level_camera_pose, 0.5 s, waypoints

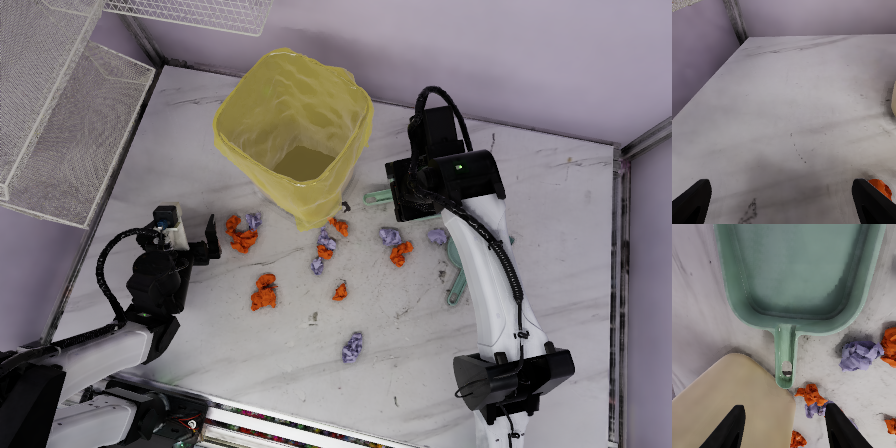R 114 653 238, -21 95 25, 22 29 -93, 56. L -304 708 198, -8 42 91, 99 12 3, 93. Camera 770, 0 97 26, 100 0 0
R529663310479595525522529407056 L424677300492542591599512503093

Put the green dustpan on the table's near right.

R525682315484594531525534409055
